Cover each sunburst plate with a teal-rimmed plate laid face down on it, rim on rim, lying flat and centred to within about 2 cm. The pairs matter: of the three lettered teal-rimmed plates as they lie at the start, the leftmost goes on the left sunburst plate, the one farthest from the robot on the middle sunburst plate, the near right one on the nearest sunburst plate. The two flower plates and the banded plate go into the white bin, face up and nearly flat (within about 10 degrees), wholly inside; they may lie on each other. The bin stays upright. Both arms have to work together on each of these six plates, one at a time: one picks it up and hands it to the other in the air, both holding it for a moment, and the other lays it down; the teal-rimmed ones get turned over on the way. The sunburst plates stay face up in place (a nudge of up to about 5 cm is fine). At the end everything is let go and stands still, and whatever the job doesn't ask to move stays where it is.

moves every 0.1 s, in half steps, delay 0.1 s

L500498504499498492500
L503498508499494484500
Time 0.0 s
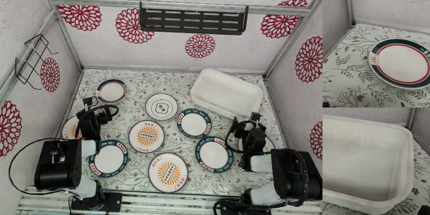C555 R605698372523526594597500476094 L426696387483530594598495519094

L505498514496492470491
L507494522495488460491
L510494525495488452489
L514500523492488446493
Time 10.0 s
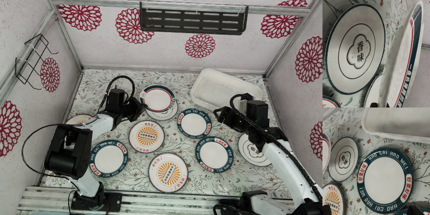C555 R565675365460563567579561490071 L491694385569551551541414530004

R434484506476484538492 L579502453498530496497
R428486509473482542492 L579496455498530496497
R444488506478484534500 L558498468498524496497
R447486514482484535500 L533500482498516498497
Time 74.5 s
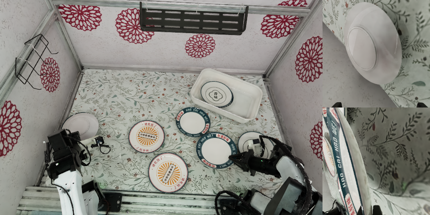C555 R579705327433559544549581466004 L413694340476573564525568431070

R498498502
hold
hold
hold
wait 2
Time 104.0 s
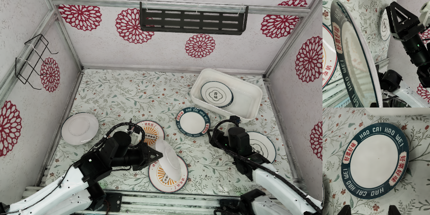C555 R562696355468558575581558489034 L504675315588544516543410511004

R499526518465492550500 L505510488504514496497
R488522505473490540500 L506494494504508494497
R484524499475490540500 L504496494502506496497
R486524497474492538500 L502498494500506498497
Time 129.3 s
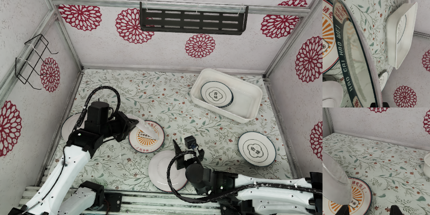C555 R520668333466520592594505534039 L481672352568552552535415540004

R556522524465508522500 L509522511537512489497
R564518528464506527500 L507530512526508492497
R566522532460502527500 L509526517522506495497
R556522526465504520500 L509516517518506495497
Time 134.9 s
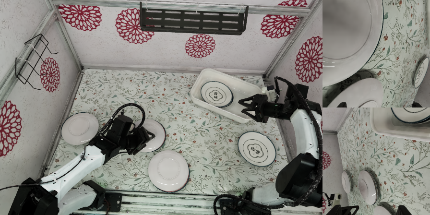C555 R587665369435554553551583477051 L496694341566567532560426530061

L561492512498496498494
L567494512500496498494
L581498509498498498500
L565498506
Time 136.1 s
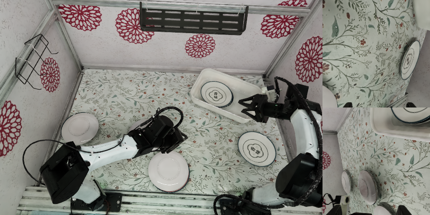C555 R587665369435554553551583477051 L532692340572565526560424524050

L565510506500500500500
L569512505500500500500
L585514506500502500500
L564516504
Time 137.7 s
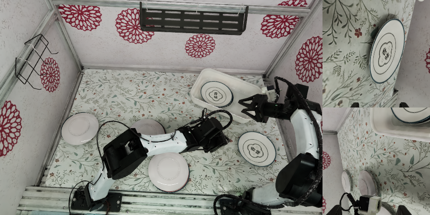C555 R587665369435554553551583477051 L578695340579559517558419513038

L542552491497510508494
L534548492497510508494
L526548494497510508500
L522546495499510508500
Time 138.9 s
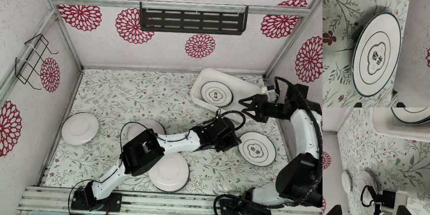C555 R587665369435554553551583477051 L590700340581557511557418508032

L497538492497504510500
L497538492497504510500
L497538492497504510500
L495536492497502508500
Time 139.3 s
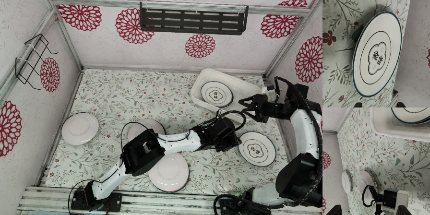C555 R587665369435554553551583477051 L590702340581558510558419507032

L496526494498502506500
L498510496
hold
hold
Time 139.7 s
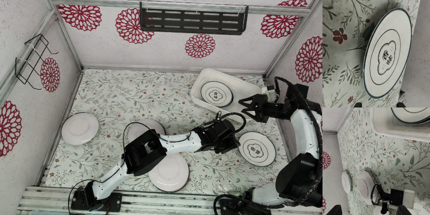C555 R587665369435554553551583477051 L590705339579560509560420507032

hold
L514512501500496498500
L530520500502492494500
L540534501502492494500
L541538507502492494500
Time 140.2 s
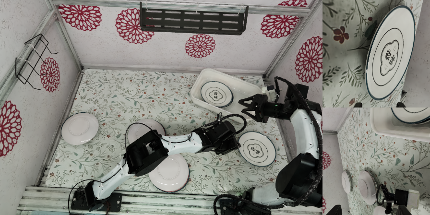C555 R587665369435554553551583477051 L592709337579561508561421508032

L535528514501492492500
L529516518501492492500
L523506518501492492500
L521502519503492492500
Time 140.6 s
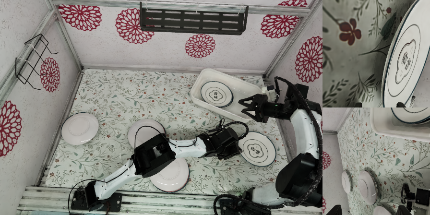C555 R587665369435554553551583477051 L596717336578562508561421508032

L521502517503492492500
L523506516501492492500
L523516514500492498500
L523524512498492504500
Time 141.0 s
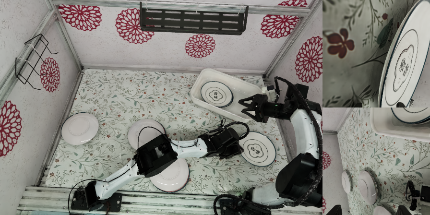C555 R587665369435554553551583477051 L599718337581559509558419507032

L521524513498492506500
L517526511497492508500
L511526507497494508500
L506526506497494508500
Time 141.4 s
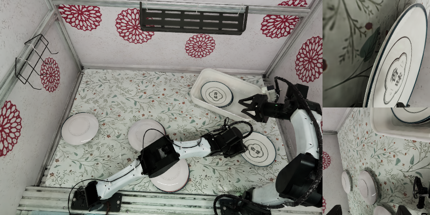C555 R587665369435554553551583477051 L604718339581558510557418507032

L500526504497494508495
L498526504497494508495
L498524504497494508470
L498522504496494506473
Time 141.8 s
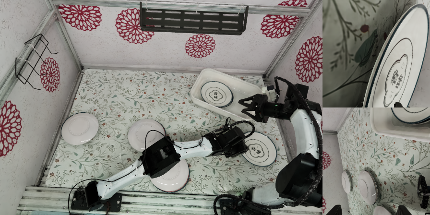C555 R587665369435554553551583477051 L605719339580559510559420508011

L502500504498494502490
L496492502498494504495
L486486497497496508500
L478472495497498510500
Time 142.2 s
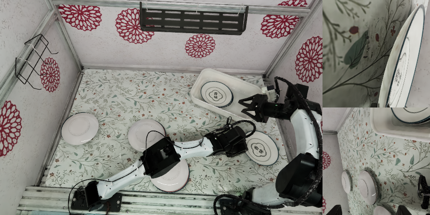C555 R587665369435554553551583477051 L606717340581557510557418507005

L471444492497500508496
L467416490497502508496
L473420492498502506496
L486428495
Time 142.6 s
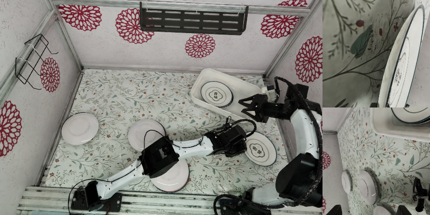C555 R587665369435554553551583477051 L603715338577563509562422509005

L496432498502500494496
L500434500503500492496
L500434500503500492496
L500434502503500492496
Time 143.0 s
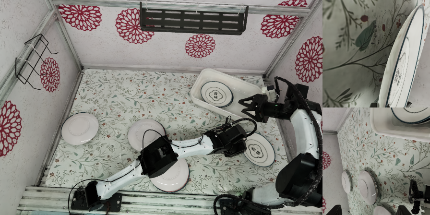C555 R587665369435554553551583477051 L602714338576564508564424509005

L502438502503500490496
L508442503505500488496
L512456503503500488496
L510476503503500492496
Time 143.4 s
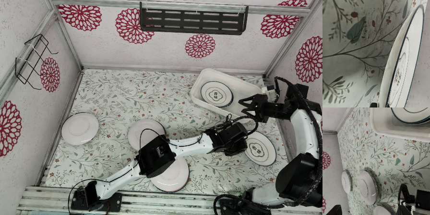C555 R587665369435554553551583477051 L601707337577563508562422508005

L510492503502500494496
L508498501
L506500504
L504502502
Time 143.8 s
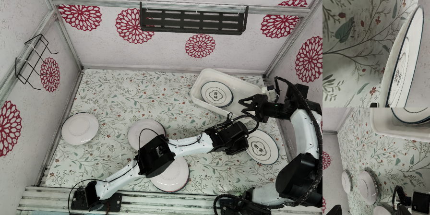C555 R587665369435554553551583477051 L602706338578561509561421508005

L504504502
L502506500
L500508500
L500508500
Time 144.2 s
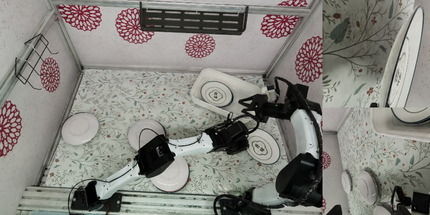C555 R587665369435554553551583477051 L602705338579560509560420507005

L500508500
L500508500
L500508500
L490484495502492498496
L477462490501482492496
L451448493501474492496
L436416500505470488496
L437390512509470481496
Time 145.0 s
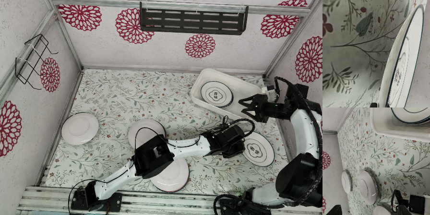C555 R587665369435554553551583477051 L595707334576563513562423513005

L434392531509468479496
L429412543509468483496
L419438552507466487496
L431462551504470494496
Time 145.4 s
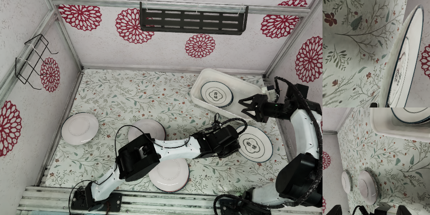C555 R587665369435554553551583477051 L586694335579556523554417516005

L427468553504470494496
L423466551504472494496
L411464550506470494496
L408460556505470492496
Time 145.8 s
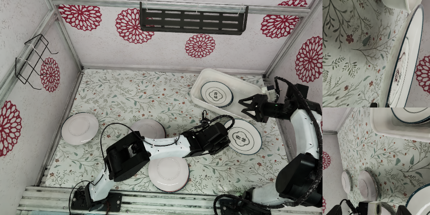C555 R587665369435554553551583477051 L575693341576557532552418522005

L410460560507468489496
L410468562507470489496
L412478564505470492496
L412486564506470494496
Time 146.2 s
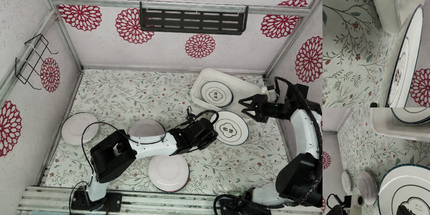C555 R587665369435554553551583477051 L562690349574553541546416526005

L414488564506470494496
R486510499500500502500 L416494566506470494496
R474518498498500506500 L418498568506470494496
R464526494497500508500 L420502568506470494496
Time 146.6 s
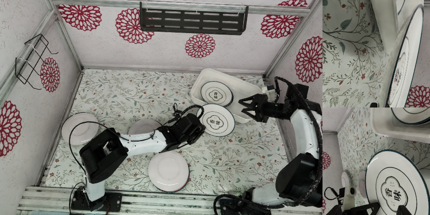C555 R587666369435554554550583477051 L551691358569552550542415531004

R451534491495500512500 L428508565506472496496
R447532494497498514500 L442508558506474496496
R454530497497498514500 L453506551506478496496
R462522501499498512500 L463506543504480498496
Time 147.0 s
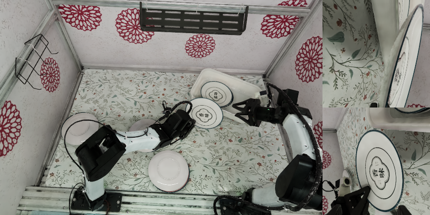C555 R580673368432553551546585473051 L542693366564550558537414534004

R466516504499498512500 L470510528502484500496
R468514504499498512500 L477514518500488502496
R470512504499498510500 L481516511500490502496
R472512504497498510500 L481518509500492502496
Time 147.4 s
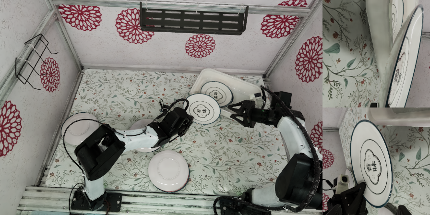C555 R577675369430551551543586473051 L541692369563548560534413534004

R472514502497498510500 L481518509500492504496
R474518502495498510500 L481520509498492504496
R474522500493498511500 L483516509498492504496
R478518499495498508500 L488512507498494502496
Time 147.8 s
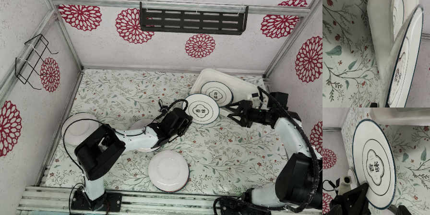C555 R575676370429549551541587473051 L540693370562549562534413535004

R482516499494498506500 L492510503
R484514497494498506500 L498508500
R486514495494498504500 L500504500
R486514495494498504500
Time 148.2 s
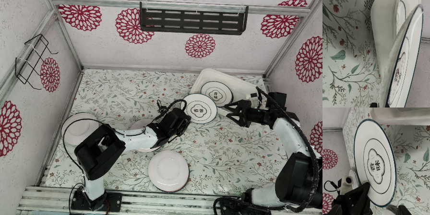C555 R574676370429548551540588473051 L539693370560549563534413536004

R486516495494496504500
R490512495494498504500
R494508496
R498502496
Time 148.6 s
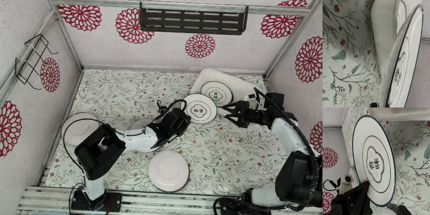C555 R573678370428548549539587471051 L539694370560549563534413536004

R498500498
hold
hold
R494528502
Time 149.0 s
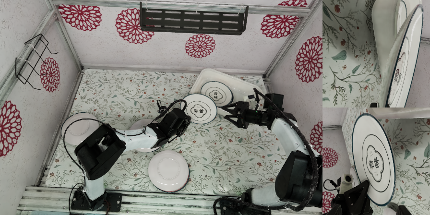C555 R573678370427548549539588471051 L539694370560550563534413536004

R488554503
R488552505
R485548517500504500500
R486536527504506498500
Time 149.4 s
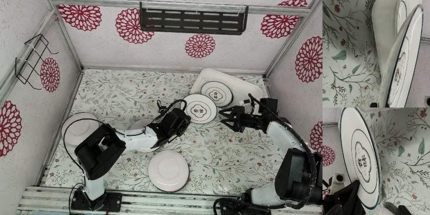C555 R570686369426548547537588469051 L539694370560550563534413536004

R484538529504506496500
R494528524504506496500
R498520528504508496494
R496514526504508494494
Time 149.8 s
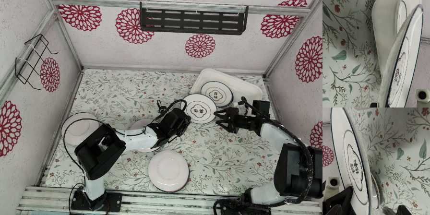C555 R566691371425547547536588470049 L539694370560550563534413536004

R492514527504506494500
R494516522502506494500
R497518520502506494500
R501516518500508494500
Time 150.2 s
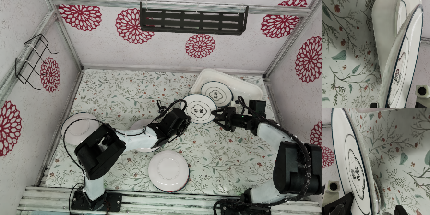C555 R563692373426547548537588471046 L539694370560550563534413536004

R503512514500506496484
R505510514500506496484
R505510512500504496461
R503508510500504496469
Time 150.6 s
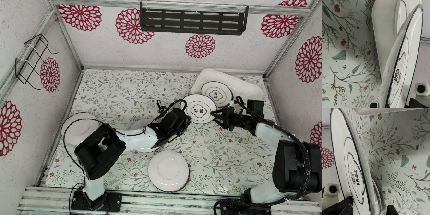C555 R563693374426546548536588471011 L539694370560550563534413536004

R501506508500502498489
R498502506
R498502506
R498502506
R498502506
R498500506
